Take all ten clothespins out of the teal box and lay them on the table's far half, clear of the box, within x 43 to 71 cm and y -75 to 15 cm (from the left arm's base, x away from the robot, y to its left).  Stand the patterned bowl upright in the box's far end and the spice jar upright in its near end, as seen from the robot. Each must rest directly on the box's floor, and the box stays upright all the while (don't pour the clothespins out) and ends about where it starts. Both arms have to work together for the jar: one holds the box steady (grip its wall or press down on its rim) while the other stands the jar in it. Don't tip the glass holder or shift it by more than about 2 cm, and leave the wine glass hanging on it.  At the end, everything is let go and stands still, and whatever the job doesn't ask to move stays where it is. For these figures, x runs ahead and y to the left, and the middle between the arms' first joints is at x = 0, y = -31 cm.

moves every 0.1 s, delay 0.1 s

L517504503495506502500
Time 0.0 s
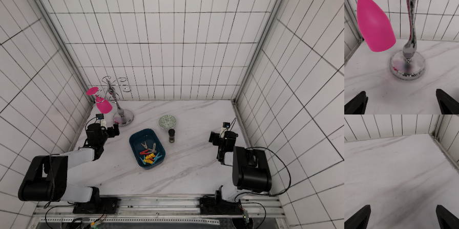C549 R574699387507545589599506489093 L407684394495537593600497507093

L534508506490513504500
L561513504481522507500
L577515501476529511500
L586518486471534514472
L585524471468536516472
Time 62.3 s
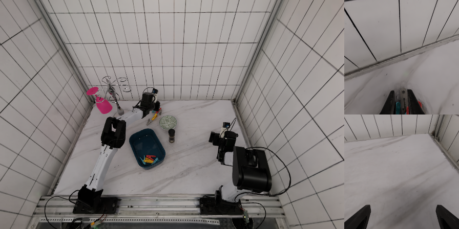C549 R574699387507545589599506489093 L474703459532551580593501463015

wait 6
L500501482493504503500
L498503465485508507500
L496501437476512511500
L495486417471515513500
L494472406472517512500
L493467403473517511500
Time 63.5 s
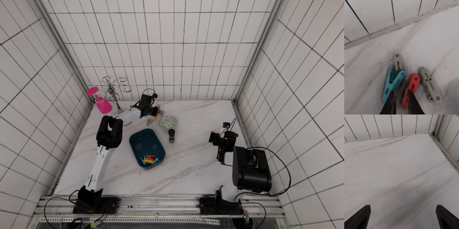C549 R574699387507545589599506489093 L469703438530575559589501454015

L494477398472517511505
L494489394470517511505
L493496390469518510506
L491495389470517510500
L493489389472518509506
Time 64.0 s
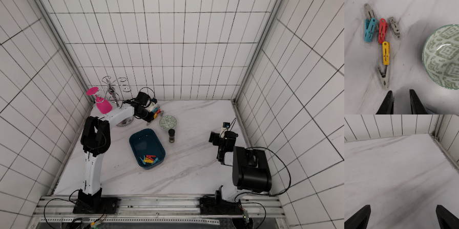C549 R574699387507545589599506489093 L466698408528591531581495441023

L496483390474518508500
L500481397477518507500
L501483403479517507500
L509488404481520507500
L517492402481523507500
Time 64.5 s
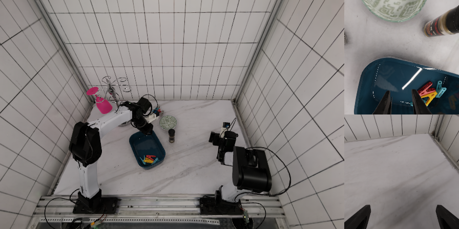C549 R574699387507545589599506489093 L468691377523597506568488428027

L523497409484523507500
L524500420486522506500
L513504440489516505500
L504505457490511505500
L495504470492506504500
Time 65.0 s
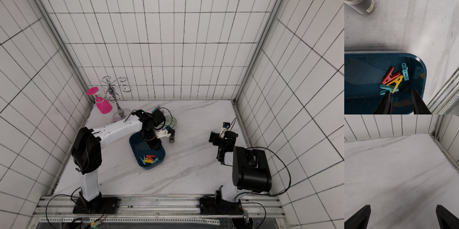C549 R574699387507545589599506489093 L480692354517598491549484414027

L491503478493503504500
L490503480493502503500
L490503480493502503500
L490503480493502503500
L491502481493502503500
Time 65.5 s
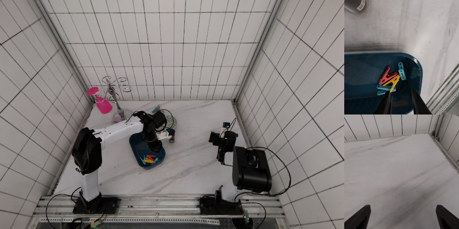C549 R574699387507545589599506489093 L479693353516598490549483414027

L493500484494502502500
L496497488496502501500
L498496492
L499496496
L500496499
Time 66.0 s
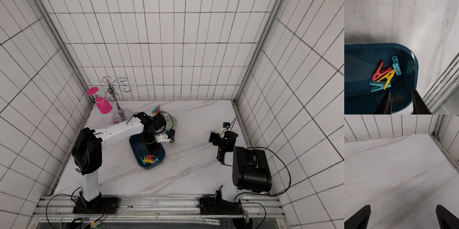C549 R574699387507545589599506489093 L477693349514598484548479415027

L500497501
hold
hold
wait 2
L506512506503500498500
L512524510505500496500
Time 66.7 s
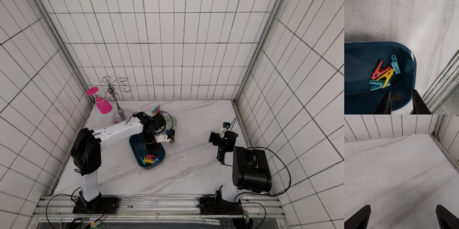C549 R574699387507545589599506489093 L477693349514598484547479414027

L510538508504500497500
L507545506503500499500
L504544504501500500500
L502543503500499501500
L502536503499499502500
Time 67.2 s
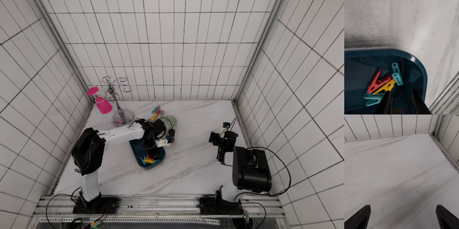C549 R574699387507545589599506489093 L477705348515598485547480414027

L501529502
L502520503
L501516502
L501514502
L500513501
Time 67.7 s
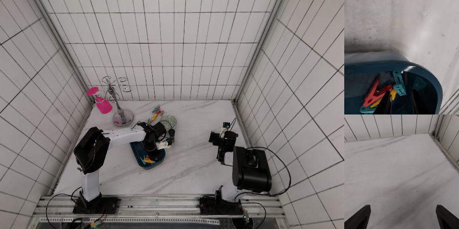C549 R574699387507545589599506489093 L478709349516598486546480414027

L499513500498499503500
L499514500498499503500
L499512500499499503500
L500507501
L500502502
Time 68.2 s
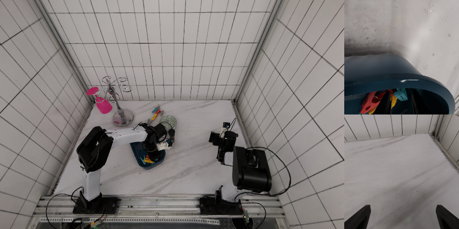C549 R574699387507545589599506489093 L478712348514598484547479414027

hold
L498500501
hold
hold
hold
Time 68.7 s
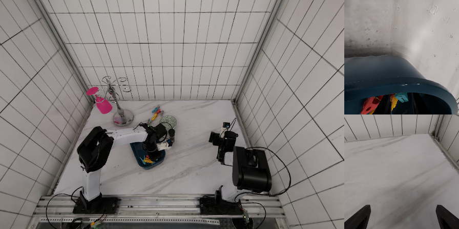C549 R574699387507545589599506489093 L478712349514598485548480414027

hold
L500500500499500500482
L500500500499500500482
L500500500500500499490
hold
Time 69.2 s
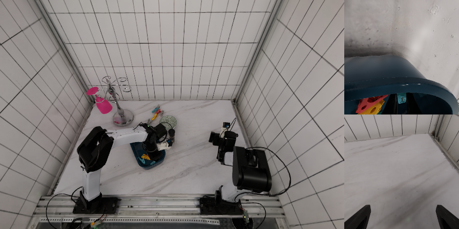C549 R574699387507545589599506489093 L478712349513598485548480414012

hold
hold
hold
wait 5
L502479506502499497489
L503458513505498494489
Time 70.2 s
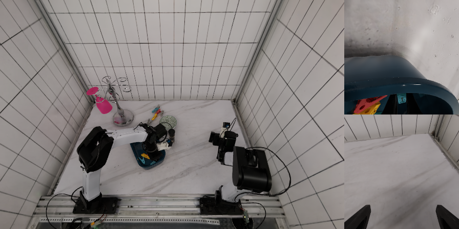C549 R574699387507545589599506489093 L478712349514598485548480414011

L499435532511493492490
L495416551516487490490
L494420578522481487490
L493435594524478487490
L492457601524477489490
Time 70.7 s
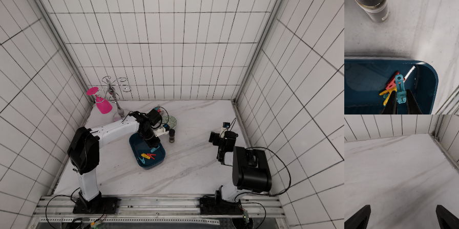C549 R574699387507545589599506489093 L477688372529595509561488421011

L494469605525477490490
L496479607525478490490
L496482608526479489490
L496480611528479488490
L495476613530479487490
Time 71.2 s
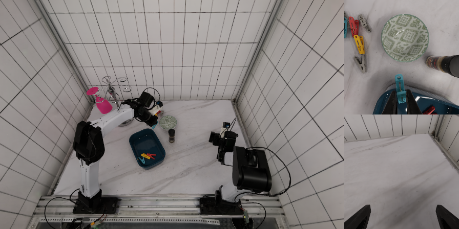C549 R574699387507545589599506489093 L475686408534585539578497438011

L495475614533479486490
L494475613534478485490
L497493601530481486490
L500508591526484487490
L500524570519488491490
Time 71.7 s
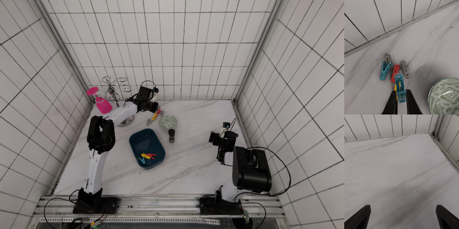C549 R574699387507545589599506489093 L474691440534568565589500453011

L499532554513490494490
L497519536510493496490
L497503527509494497490
L495498517506495499522
L495498515505496499522
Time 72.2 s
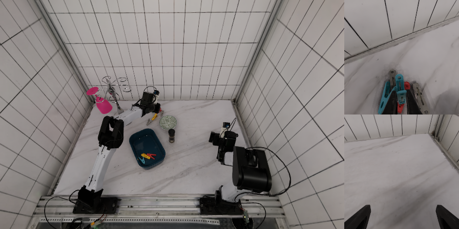C549 R574699387507545589599506489093 L475704450533563570591499458023

L494498513504496500518
L495493513505496499500
L495489514506496499500
L495488514506496499500
L495489513505497499500
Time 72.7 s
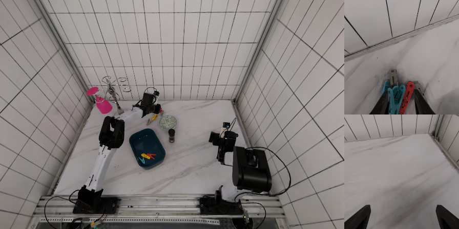C549 R574699387507545589599506489093 L475705451532562571591499459032

L496492509504497499500
L498496505
hold
hold
L502501499
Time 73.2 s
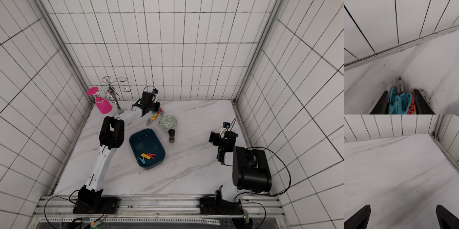C549 R574699387507545589599506489093 L473703453531559574593500462032

L502501498
L502500499
L502500499
L502500499
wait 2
L512499479496507504500
L522499460492514508500
L529494433488522514500
L535478413487528518500
L533460403489532518500
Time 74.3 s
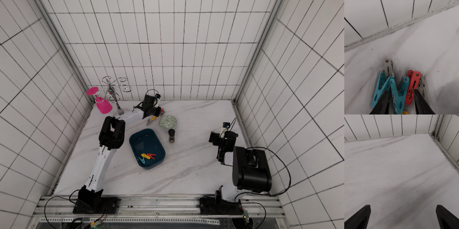C549 R574699387507545589599506489093 L480708435532573560584506447032

L525454401490533517500
L512465398489533517492
L503481394486533518492
L493491397486531518491
L488490403487529517495
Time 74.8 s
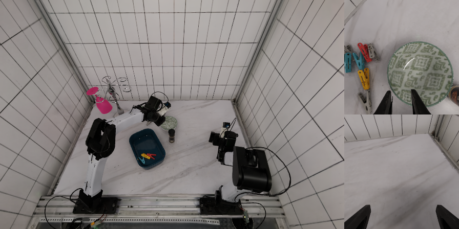C549 R574699387507545589599506489093 L485696404535585540560512421023

L482488402487529516500
L479487399487530514500
L477491401486529513500
L475495406485528512500
L478499428487522510500
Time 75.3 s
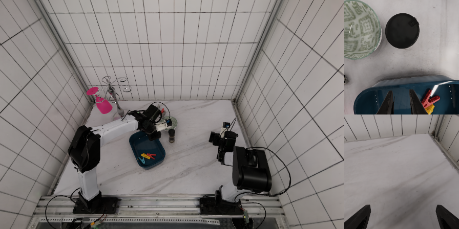C549 R574699387507545589599506489093 L480692372529594518529509405020

L480503444488517508500
L486502462491511505500
L489500472493507503500
L492496478495505501500
L494495480496504500500
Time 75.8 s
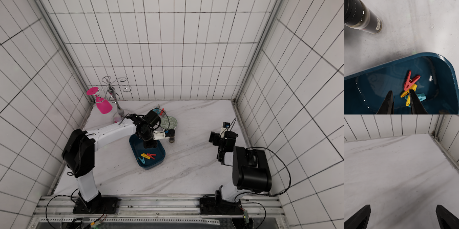C549 R574699387507545589599506489093 L476694363524597508518504402020

L494495481496504500500
L494494481496504500500
L496494485497503499500
L498496490497502499500
L499500494
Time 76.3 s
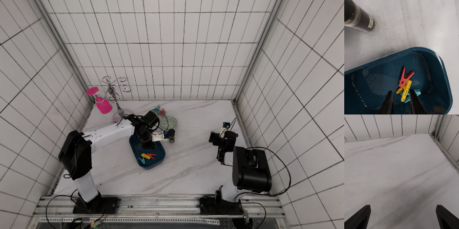C549 R574699387507545589599506489093 L475692359525597505515502401020

L499502498
L500502500
L500502501
L500502501
L500502501
L500502501
L500502501
L500502501
L500502501
L500502501
L500502501
L507513510503499498500
L514524518506499496500
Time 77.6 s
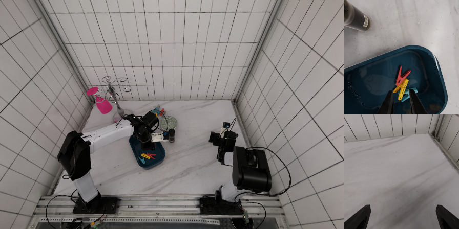C549 R574699387507545589599506489093 L475694359526597504515501401020

L511542515505499497500
L506553510502499499500
L502550504501499501500
L501542504501499501500
L502527505
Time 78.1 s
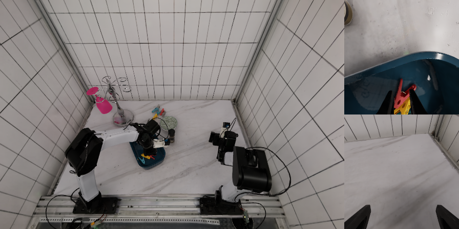C549 R574699387507545589599506489093 L475713358524597502514499401020

L502518505502499500500
L502509506
L502505506
L501504504
L500503503
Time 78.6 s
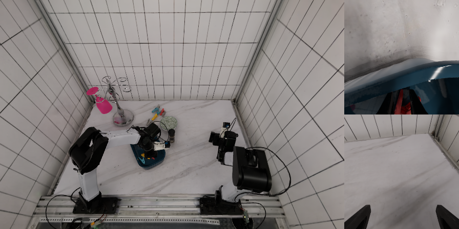C549 R574699387507545589599506489093 L476716359525597504514500401020

L499503503
L499503502
L499502502
L499501502
hold
